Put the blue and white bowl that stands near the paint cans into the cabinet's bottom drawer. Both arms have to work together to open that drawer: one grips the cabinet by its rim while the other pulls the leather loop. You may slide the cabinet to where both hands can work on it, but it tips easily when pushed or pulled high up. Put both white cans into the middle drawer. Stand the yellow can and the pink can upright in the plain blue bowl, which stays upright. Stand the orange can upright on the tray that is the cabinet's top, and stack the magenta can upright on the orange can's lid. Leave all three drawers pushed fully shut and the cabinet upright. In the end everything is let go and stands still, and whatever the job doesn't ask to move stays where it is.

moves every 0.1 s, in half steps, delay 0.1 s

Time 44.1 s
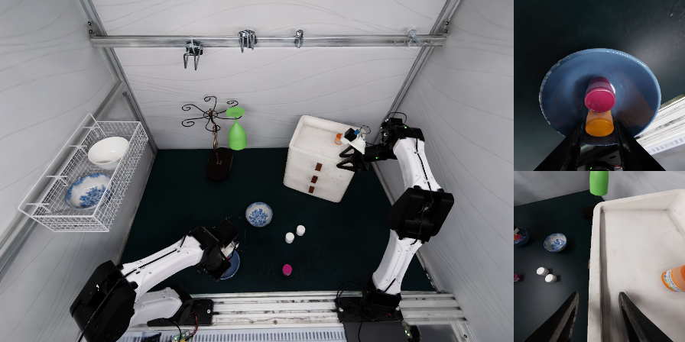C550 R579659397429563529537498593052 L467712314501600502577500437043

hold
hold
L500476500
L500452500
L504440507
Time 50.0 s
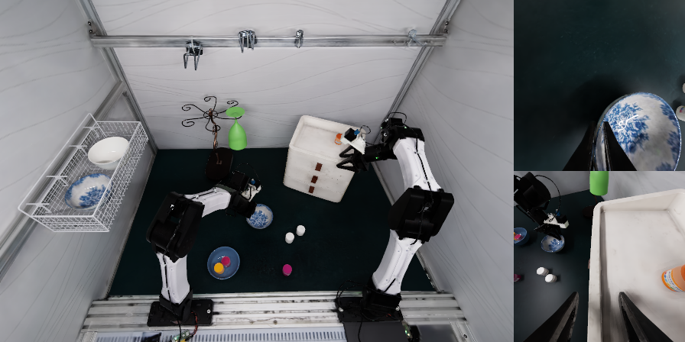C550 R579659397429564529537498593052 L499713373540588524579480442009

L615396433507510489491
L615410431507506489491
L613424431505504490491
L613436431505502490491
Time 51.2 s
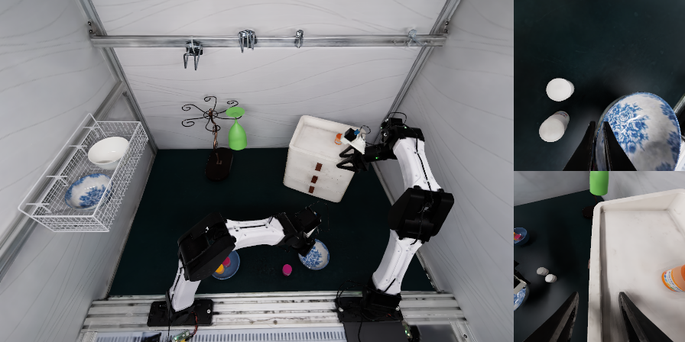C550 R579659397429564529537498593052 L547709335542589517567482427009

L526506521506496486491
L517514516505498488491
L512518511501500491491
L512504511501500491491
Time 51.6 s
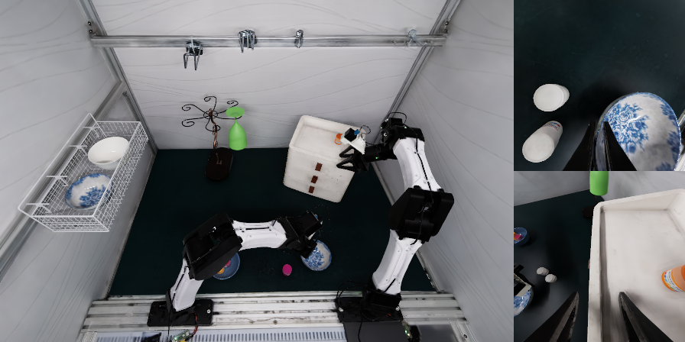C550 R579659397429564529537498593052 L549713336544588519567482428009

L514494512503500491491
L509494510502500493491
L507494508500500494491
L505494509500500494491
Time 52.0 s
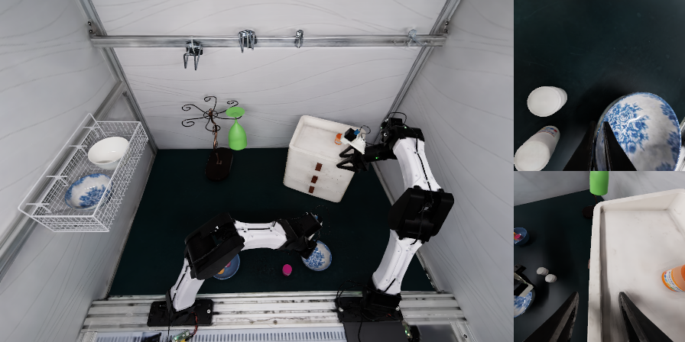C550 R579659397429564529537498593052 L550714336545587519567481428009

L507494508
L507494508
L506494506
L506494506
L506492506
L506492506
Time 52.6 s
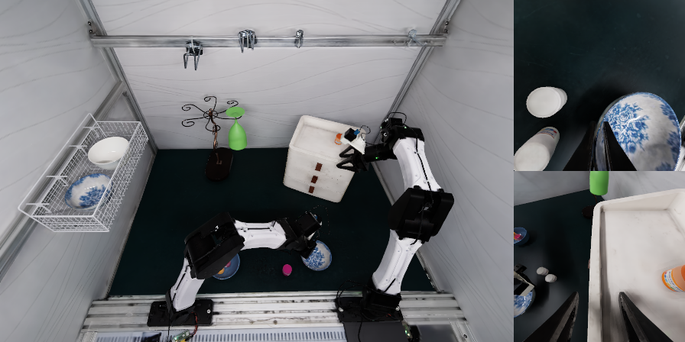C550 R579659397429564529537498593052 L550714336546587519567480428009

L504492505
L501492502
L498494501
L498494501
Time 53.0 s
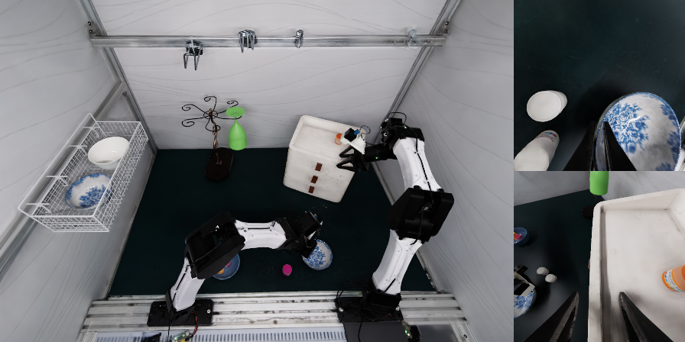C550 R579659397429564529537499593052 L551714337547586520567479428009

L498494501
L498494501
L500494500
L499494498
L499494498
L499494498
L500494500
L500494500
L502494499
R498500494 L500494500502500499523
R495500489 L500494500502500499523
R496502489498500501460 L502494499502500499518
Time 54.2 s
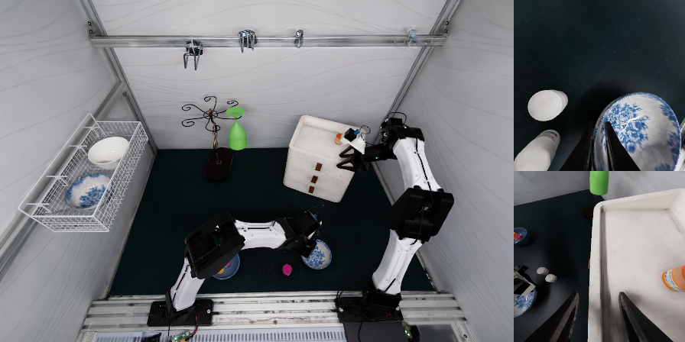C550 R579659397429564529537498593052 L551714337547586520567479429022

R496502489498500501460 L502496499
R498500492500500500467
R499502498503498497486
R499502498503498497486
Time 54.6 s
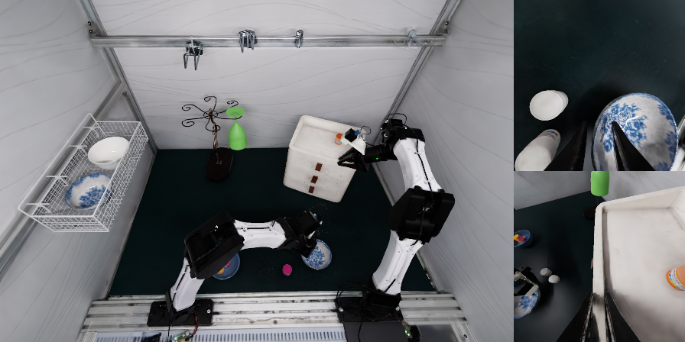C550 R578659396428563528537501593015 L551713337548586520567479429031

R499502498503498497486
R494476500515496500490
R489452504526494502490
R477420507537498503490 L493478498
R468390512545502505490 L486460494
R457370516547514502490 L482446497
R446352521546524500490 L481446500
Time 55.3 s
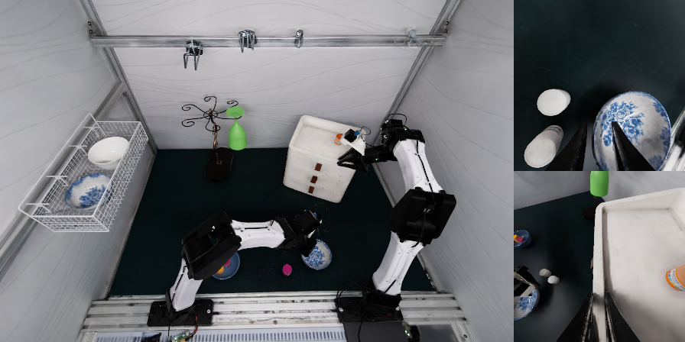C550 R577659396429563530539500592015 L550710337548585521567480429031

R444338522548532500490 L475458533500504500500
R450330526552538500490 L468468565502506499500
R461330523556540504490 L454472607513514490507
R467326521561540506490 L448470627524522478507
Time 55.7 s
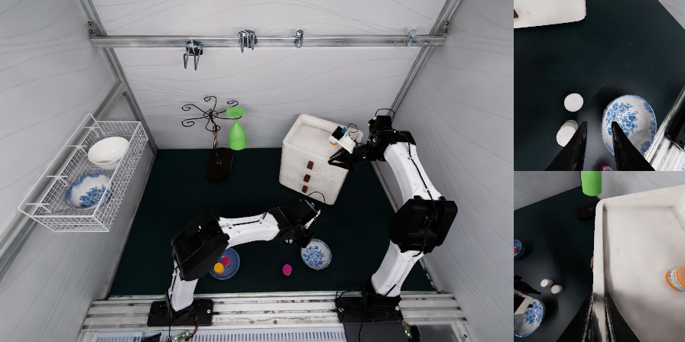C550 R568656395437568536551501586015 L547701344550583524567480428032

R476326518564540509490 L443476633534532468511
R481322519568542510490 L442488631539538463508
R485318519569544512490 L444508624542544460511
R488312523571546512490 L447522619545546457508
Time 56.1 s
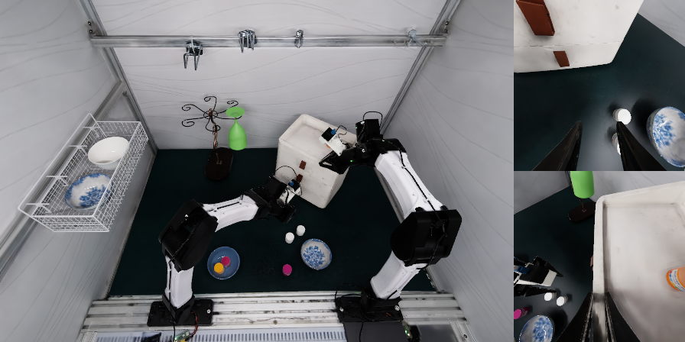C550 R560657393443570544563502578015 L534697369562572532560482422046

R491308526569546514490 L453548611545548457507
R496304526571548513490 L454572600544548459500
R499302530570552516490 L466572578541546462500
R501300531569554518490 L478558563539542465500
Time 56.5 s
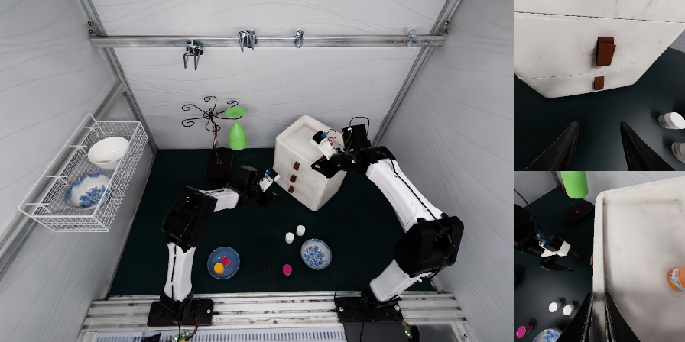C550 R553658390451572550572501569015 L521704391578553535547488413054

R504298534570558522490 L497524545535536470500
R507298537570560524490 L508502531532530473500
R510300539568562525490 L512496511521524481500
R512302545567564525490 L511508501515520487500
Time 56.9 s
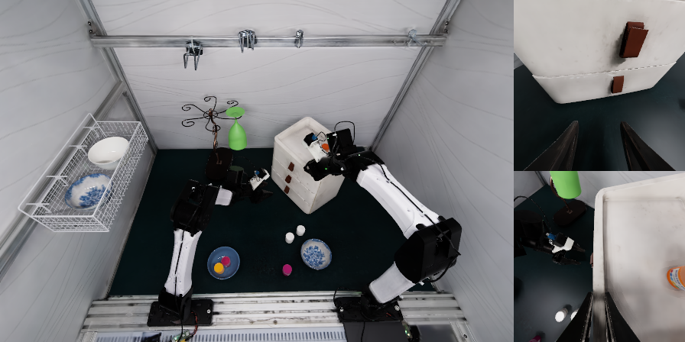C550 R547659388461573556582499558015 L517709401587538532536496407054

R509306548567564525490 L508520491506516492500
R508310552567564525490 L505528490501512496500
R504320553565560526490 L501530489499510496500
R495330552563554527490 L501530489497508497500
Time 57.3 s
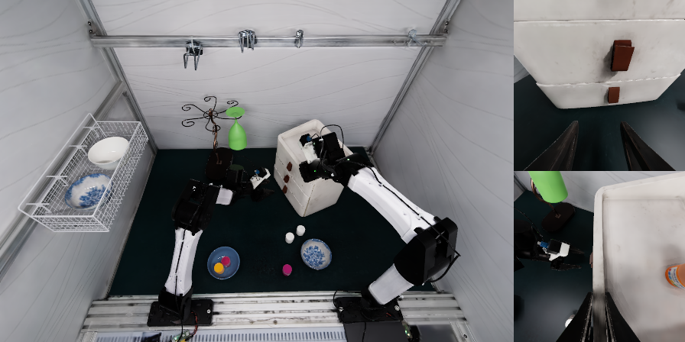C550 R543659387474574562591498541015 L518707401590533530532500405054

R491344547562540525490 L500532492497508497500
R489360539560530525490 L500532492497506499500
R483374533558520526490 L500530492496506499500
R472388525556510525490 L500516494
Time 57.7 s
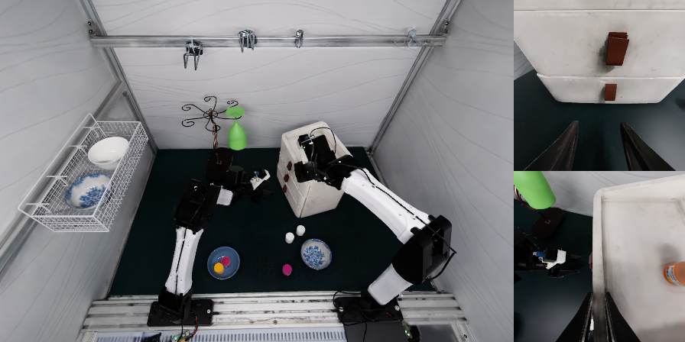C550 R541659387483573566596496529015 L518709401590533528530499405054

R464404520551506528490 L501502496
R458420513542502529490
R458450513529500525490
R459480515515498521490
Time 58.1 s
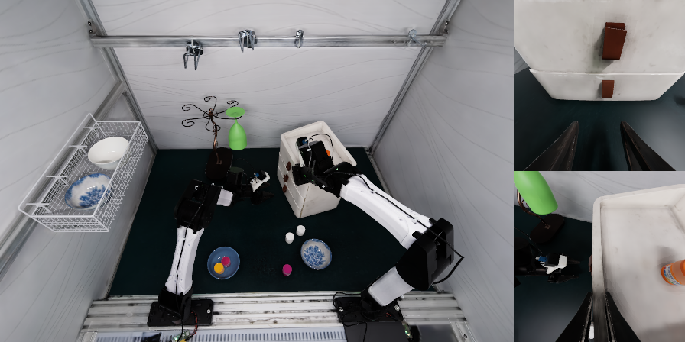C550 R540659387485567572596493527016 L518711400591532526528498404054

R461490516508498518490
R463500516503498518490
R463504516503498516490
R463506516503498516490
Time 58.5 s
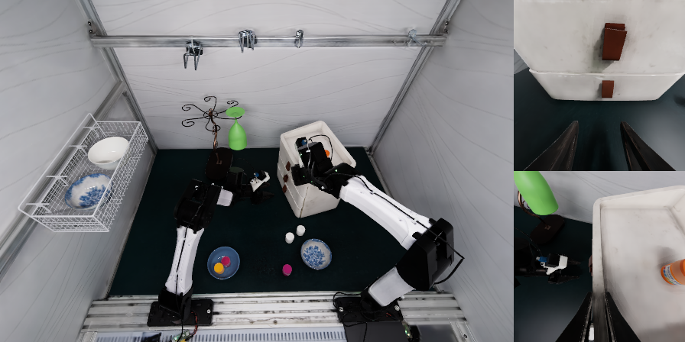C550 R540659387485567573596493527015 L518711400591532526528498404054

R463506516503496516490
R463506516503496516490
R463506516503496516490
R463506516503496516490
R463506516503496516490
R463506516503496516490
R463506516503496516490
R463506516503496516490
R463506516503496516490
R463506516503496516490
R463506516503496516490
R463506516503496516490
R463506516503496516490
R473508513503496516506 L534502494
R483508512503496516500 L567504487498500501500
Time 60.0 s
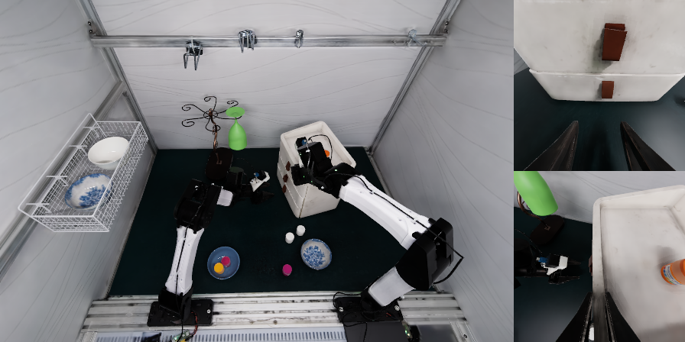C550 R540659387485567573596493526016 L518711400591532526528498404054

R490510509502496514500 L587508490
R498510507502496514500 L598514491
R499512503502494514500 L575526498494498502500
R500514500502494512500 L546534507490496503500
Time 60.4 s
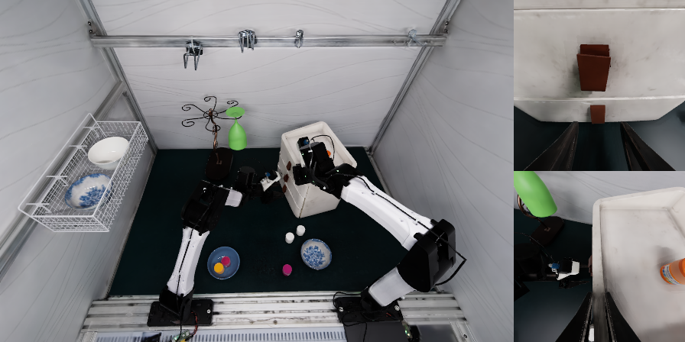C550 R541659387484566573596494526016 L531709398592532524526500403054

R497514499501496510500 L521530508490494503500
R498512501500496508500 L512530505490494503500
R497512499498496507500 L508530500490496503495
R497512499498496507500 L506528500492496502495
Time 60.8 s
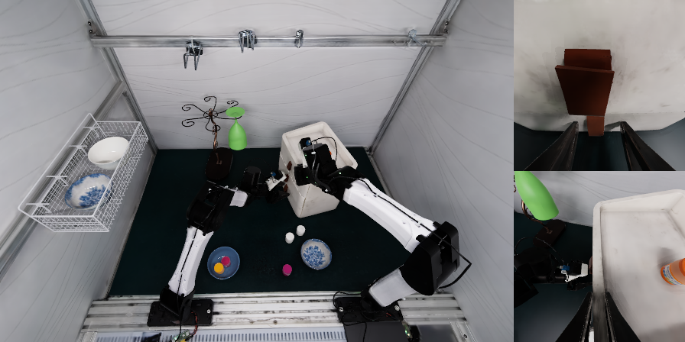C550 R541659387482564575596496526015 L535709400591532525527499404054

R497512499498496507500 L504528501493496504492
R497512499498496507500 L504526501495496504492
R497512499497496505500 L504526501495496504492
R497512499497496505500 L504524501494496502492
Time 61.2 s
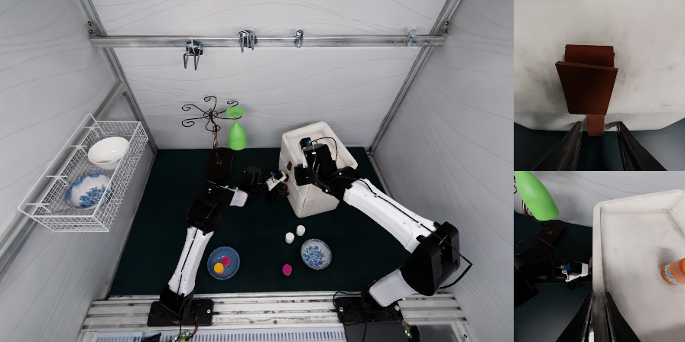C550 R541659387482564575596496526015 L535710400591532525527498404044

R497512499497496505500 L504524501495496504492
R497512499497496505500 L504522499497496503492
R497512499497496505500 L504520501497496503492
R497512499497496505500 L504518501499496503492
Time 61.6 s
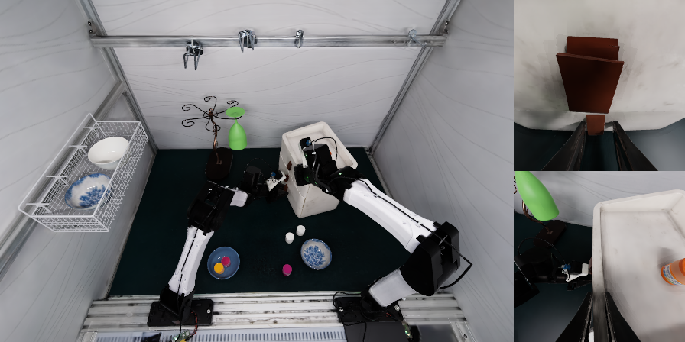C550 R541659387482564575596496526015 L535710400592532524527497404032

R497512499497496505500 L504518501499498503492
R497512499497496505500 L504516499499498503492
R497512499497496505500 L506512498499498503492
R497510499497496505500 L505510496501498502492
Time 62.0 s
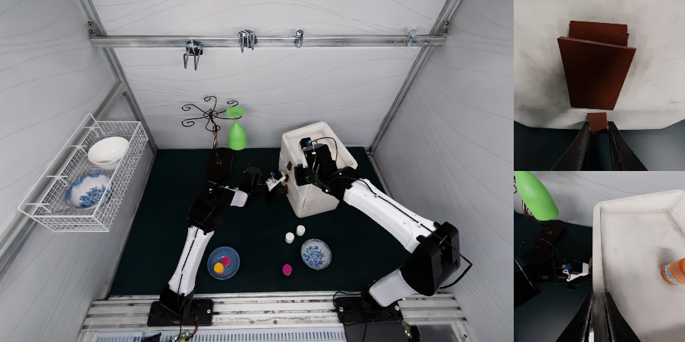C550 R541659387482564575596497526015 L535711400591533525527496404021

R497512499497496505500 L505510496501500502492
R497512499497496505500 L504510499501498502492
R497512499497496505500 L504510499501498502492
R497510499497496505500 L506508498501498502493
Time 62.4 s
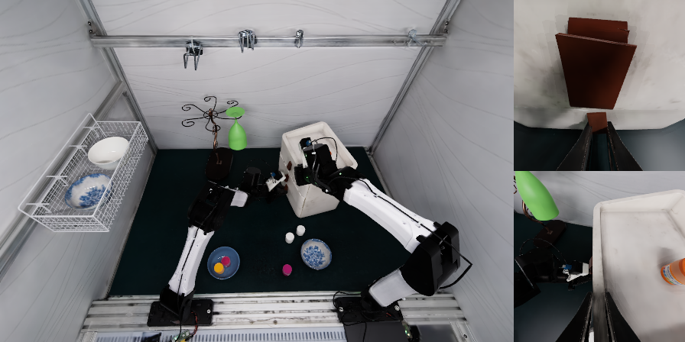C550 R541659387482564575596497526015 L535712400591533524527496404016

R497512499497496505500 L506508498501498502495
R497512499497496505500 L505508496501498502495
R497510499497496505500 L474506498504498501506
R497512499497496505500 L442502497506498500500
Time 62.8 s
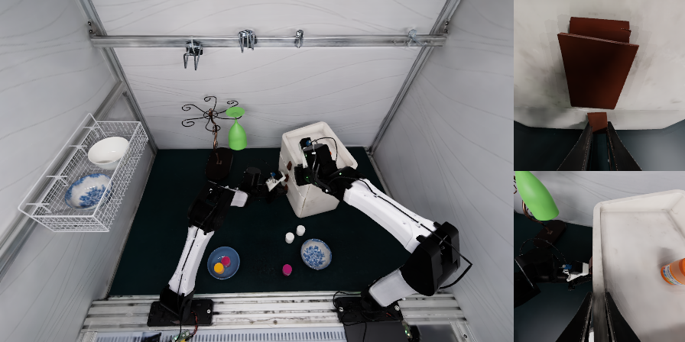C550 R541659387482564575596497526015 L535712400591533525528496404015

R497512499497496505500 L415504489
R497512499497496505500 L394504476
R497512499497496505500 L380506470495502504500
R497512499497496505500 L377504467492502502500
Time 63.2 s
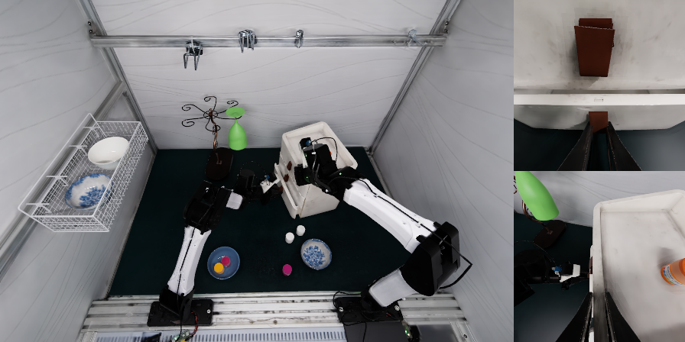C550 R541659387482564575596497526015 L528712399592530527528501404015

R497512499497496505500 L377504469492502502500
R497512499497496505500 L377504469492500502500
R497512499497496505500 L377504469492498502500
R497512499497496505500 L377504469493496504500
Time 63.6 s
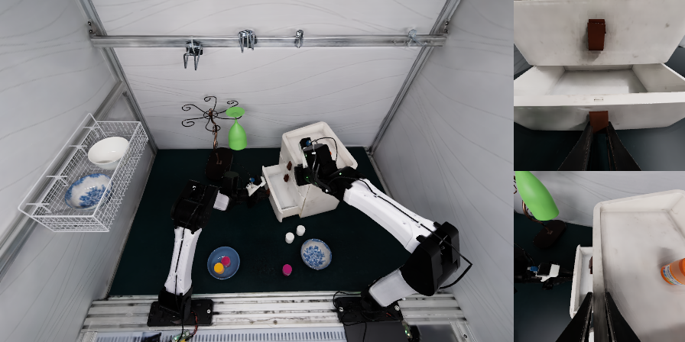C550 R541659387482564575596497526015 L513712395592530525526501403015

R497512499497496505500 L394504475493496504500
R497512499497496505500 L410504480493496504500
R497512499497496505500 L433504485492494502500
R497512499497496505500 L444504488492494502500
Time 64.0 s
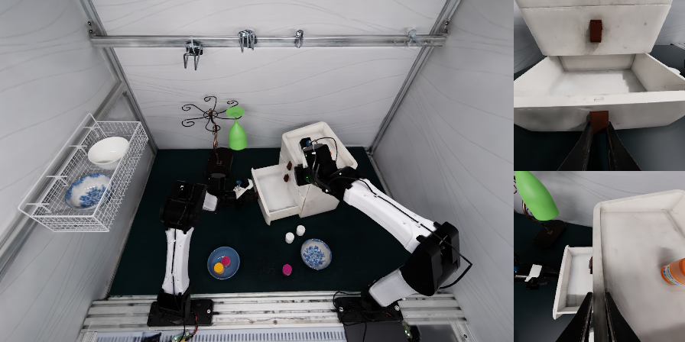C550 R541659387482564575596497526015 L502712392593529523524501403015

R497512499497496505500 L453504491491492505500
R497512499497496505500 L460502494491492505500
R497512499497496505500 L463504495491490505500
R497512499497496505500 L465504494490490503500
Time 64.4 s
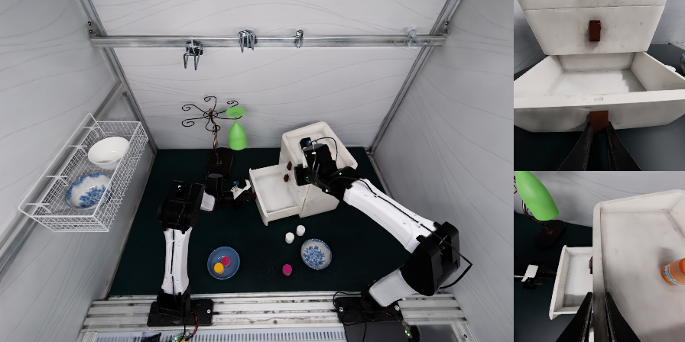C550 R541659387482564575596497526015 L500712391593529523523502403015

R497512499497496505500 L465504494490490503500
R497510499497496505500 L465502494490490503500
R497512499497496505500 L472502496490492503500
R497510499497496505500 L474504498492494502500
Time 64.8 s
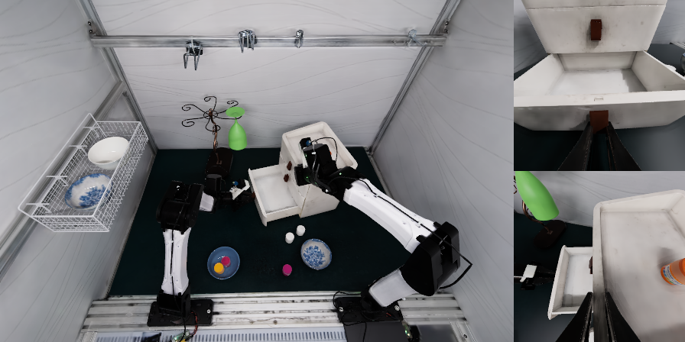C550 R541659387482564575596497526015 L498712391592530524525501403015

R497512499497496505500 L476504497492494502500
R497512499497496505500 L476502497492494500500
R497512499497496505500 L476504497492496500500
R497512499497496505500 L476504497494496500500
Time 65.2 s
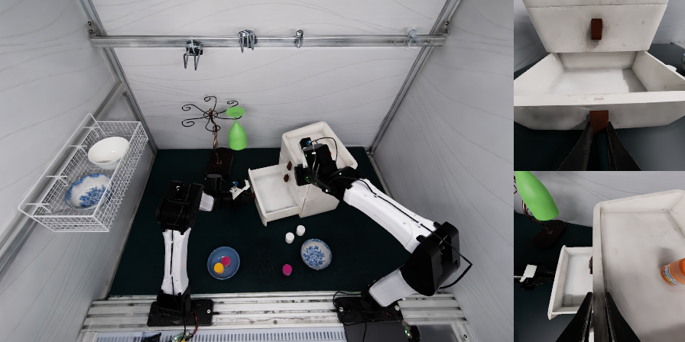C550 R541659387482564575596497526015 L498712391592530524525501403015

R497512499497496505500 L476504497494496500500
R498512501497496505500 L476504497494496500500
R497512499497496505500 L476504497494496500500
R497512499497496505500 L476504497494496500500
R497512499497496505500 L476504497494496500500
R497510499497496505500 L476504497494496500500
R497512499497496505500 L478504496494496500500
R497512499497496505539 L489502499498498501500
